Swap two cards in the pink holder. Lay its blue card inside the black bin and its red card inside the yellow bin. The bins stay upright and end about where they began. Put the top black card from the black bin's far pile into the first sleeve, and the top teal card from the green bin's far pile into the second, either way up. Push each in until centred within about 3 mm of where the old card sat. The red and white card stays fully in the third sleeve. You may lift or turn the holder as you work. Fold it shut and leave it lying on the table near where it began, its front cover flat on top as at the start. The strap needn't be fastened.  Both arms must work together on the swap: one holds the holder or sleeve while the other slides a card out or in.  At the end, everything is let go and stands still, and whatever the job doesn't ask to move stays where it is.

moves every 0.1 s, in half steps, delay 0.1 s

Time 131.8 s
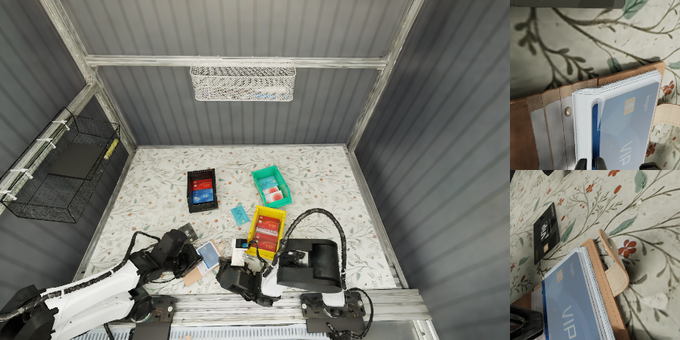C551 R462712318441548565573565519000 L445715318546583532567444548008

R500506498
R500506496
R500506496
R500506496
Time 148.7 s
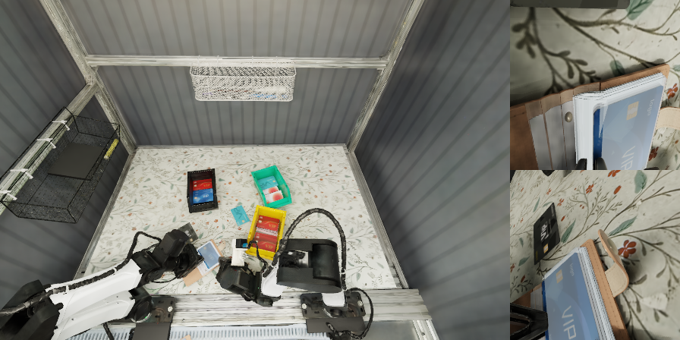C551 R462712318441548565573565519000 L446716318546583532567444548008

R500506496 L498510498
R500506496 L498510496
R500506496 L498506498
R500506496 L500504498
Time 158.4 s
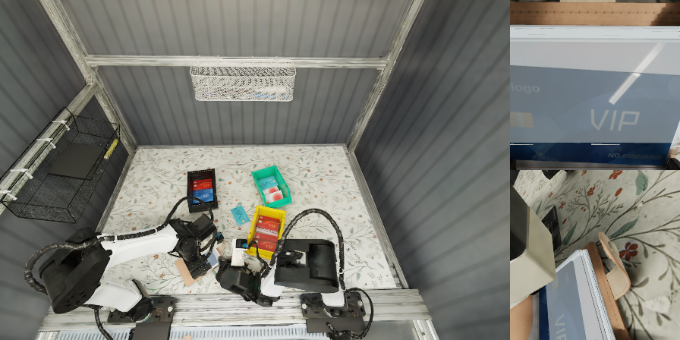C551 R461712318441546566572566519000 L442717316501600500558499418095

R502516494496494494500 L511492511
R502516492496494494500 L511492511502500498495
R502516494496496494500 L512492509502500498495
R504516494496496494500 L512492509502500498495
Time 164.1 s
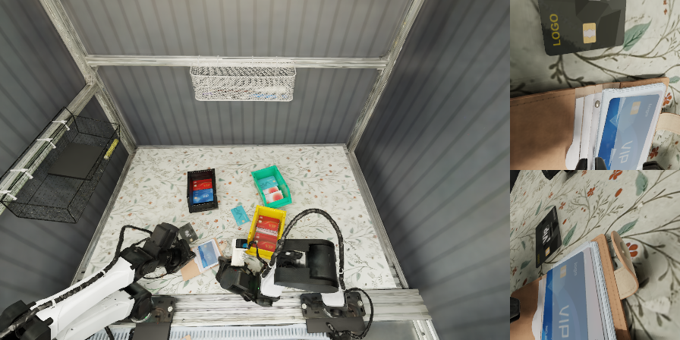C551 R461712318441546566572566519000 L439712321542585533571447546007

R504514494496496494500 L520524497497500490500
R504514494496496494500 L515524491496502492500
R504514494496496494500 L513518491496502494500
R504516494496496494500 L511516491498504494500
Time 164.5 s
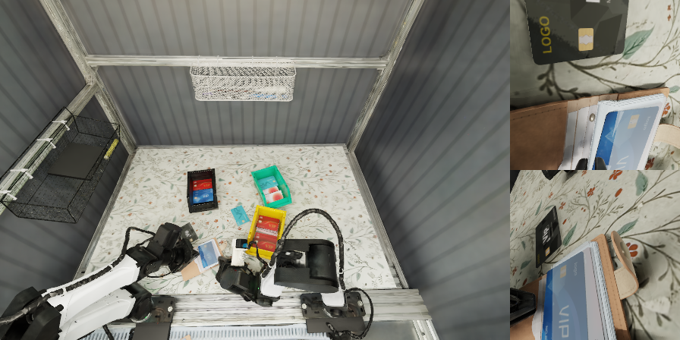C551 R461712318441546566572566519000 L441714322543584533568446549007

R504514494496496494500 L511518489496504494500
R504514494496496494500 L511522487496504496500
R504514494496496494500 L511522485494504496500
R504514494496496494500 L509522484494504496500
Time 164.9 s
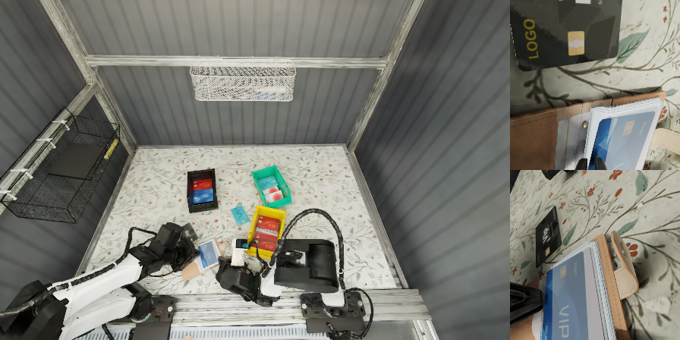C551 R461712318441546566572566519000 L442715323544583533568445548007

R504514494496496494500 L505518486496502496500
R504514494496496494500 L503516484496504496500
R504516494496496494500 L501514482496504496500
R504516494496496494500 L501514482496504498500
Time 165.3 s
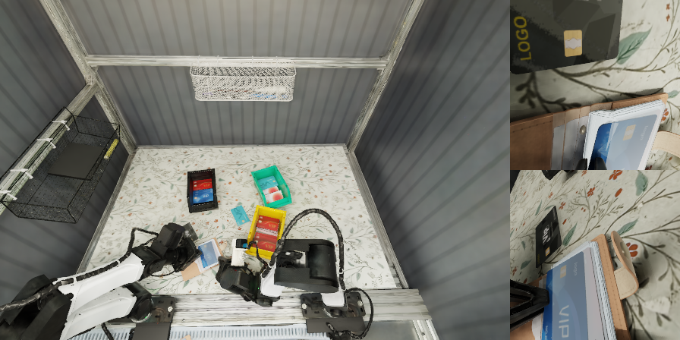C551 R461712318441546566572566519000 L443716324545583533567444548007

R504514494496496494500 L501514482496504498500
R504514494496496494500 L501512482496504498500
R504514494496496494500 L501510484494504498500
R504514494496496494500 L499510484494502500500
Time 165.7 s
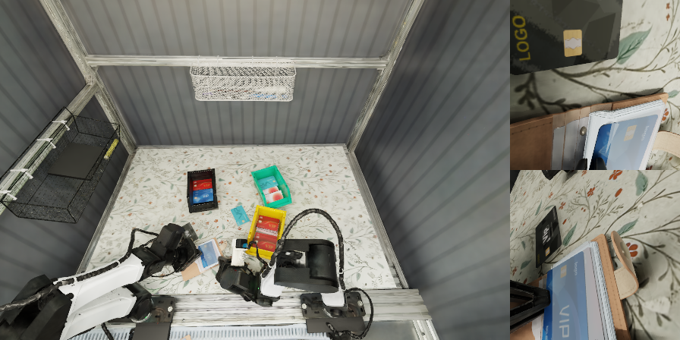C551 R461712318441546566572566519000 L443716324545582534567443548007

R504514494496496494500 L499510484494502500500
R504514494496496494500 L499510484494502500500
R504516494496496494500 L499510484492502502500
R504514494496496494500 L499510486492502502500
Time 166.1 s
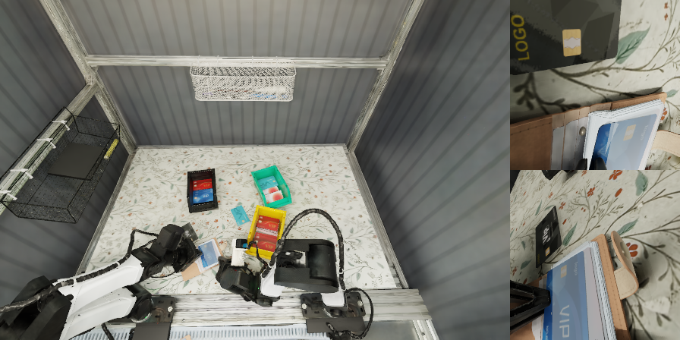C551 R461712318441546566572566519000 L443716324546582535567442547007

R504514494496496494500 L499508488494502502500
R504516494496496494500 L493510486492502504500
R504514494496496494500 L487514483492502508500
R504514494496496494500 L479520481489502511500
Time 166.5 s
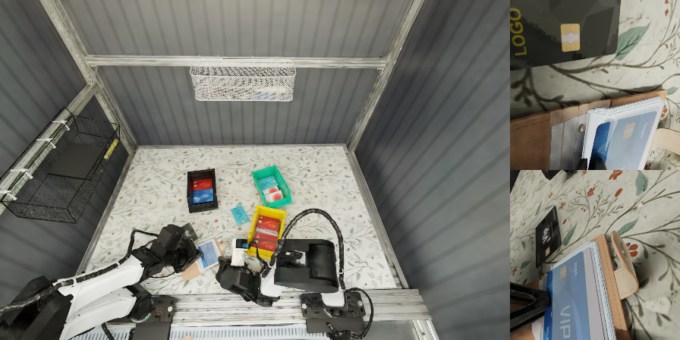C551 R461712318441546566572566519000 L443717323547582534567442547007

R504514494496496494500 L473522476489502515500
R504514494496496494500 L465526474487500517500
R504516494496496494500 L460530472485500521500
R504514494496496494500 L454534467483500523500
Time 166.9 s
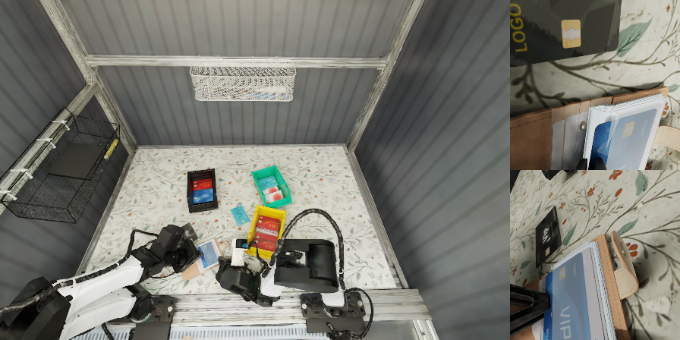C551 R461712318441546566572566519000 L443717323547582533567443547007

R504516494496496494500 L452536467483498525500
R504514494496496494500 L448540465480498527500
R504514494496496494500 L442542461480496531500
R504514494496496494500 L442542461480496529500
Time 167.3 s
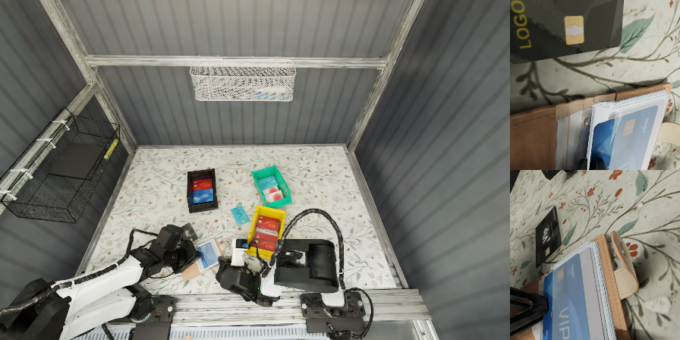C551 R461712318441546566572566519000 L443717322547582532569443545007

R504516494496496494500 L442540461480496529500
R504514494496496494500 L444538463480494529500
R504514494496496494500 L444538463480494529500
R504516494496496494500 L444536463480494527500
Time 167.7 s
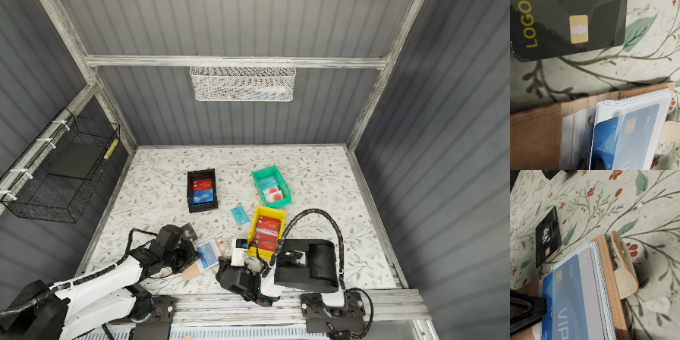C551 R461712318441546566572566519000 L442717322546583531569444545008

R504514494496496494500 L446536465480494527500
R504514494496496494500 L446534465482494527500
R504514494496496494500 L448532467482494527500
R504514494496496494500 L448530467483494525500
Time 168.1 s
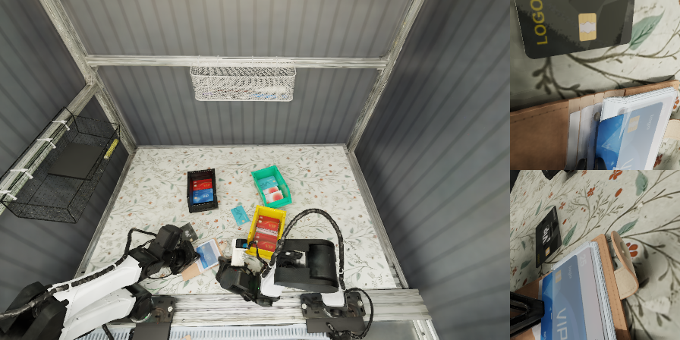C551 R461712318441546566572566519000 L442717321546584530570445546008

R504514494496496494500 L450530469485494525500
R504514494496496494500 L452522471485494525500
R504514494496496494500 L455512475487494523500
R504516494496496494500 L457504478489502525540
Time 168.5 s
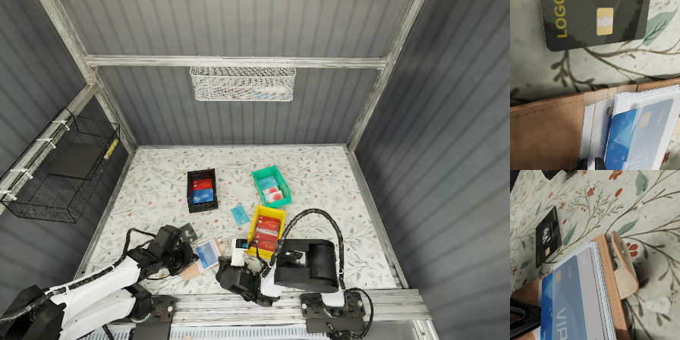C551 R461712318441546566572566519000 L440717319544585528571448547007

R504514494496496494500 L461498484493508526540
R504514494496496494500 L461498484496522532540
R504516494496496494500 L455502479496532538540
R504514494496496494500 L457500482500540542540
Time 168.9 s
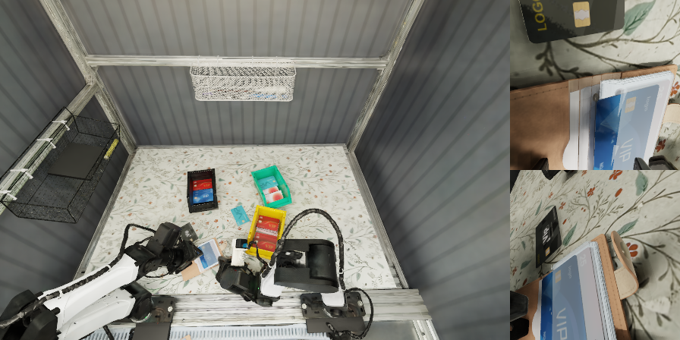C551 R461712318441546566572566519000 L441713319544586526576449541064

R504514494496496494500 L455502479500544544522
R504514494496496494500 L455506481502546544507
R504516494496496494500 L459502488506548542500
R504514494496496494500 L466496494508552539500
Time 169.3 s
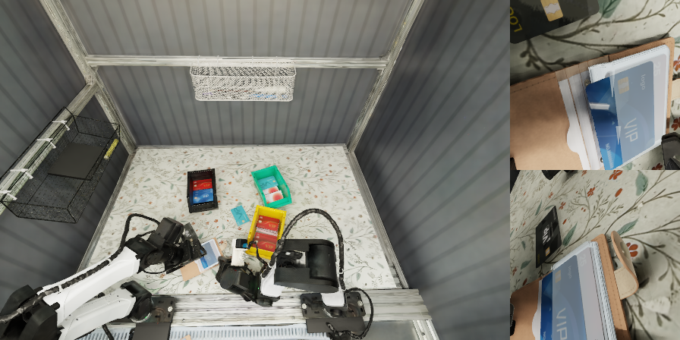C551 R461712318441546566572566519000 L440711317539591517588458522094

R504514494496496494500 L474490503512554535500
R504514494496496494500 L481484511514554531500
R504514494496496494500 L485480517517556527500
R504514494496496494500 L495474526519556521500
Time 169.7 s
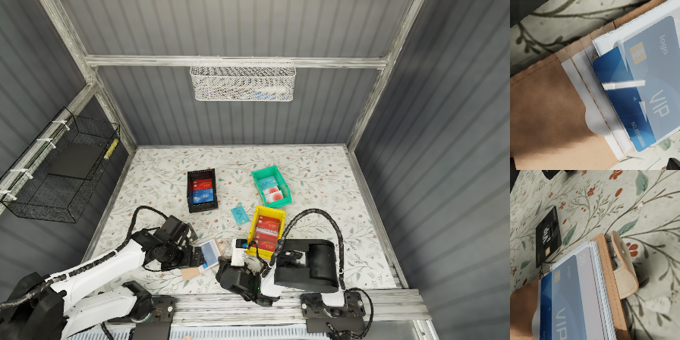C551 R461712318441546566572566519000 L437712313528596505596472498095

R504516494496496494500 L502468532523558517500
R504514494496496494500 L506468534523558515500
R504514494496496494500 L506470534523558515500
R504514494496496494500 L506470534521558515500
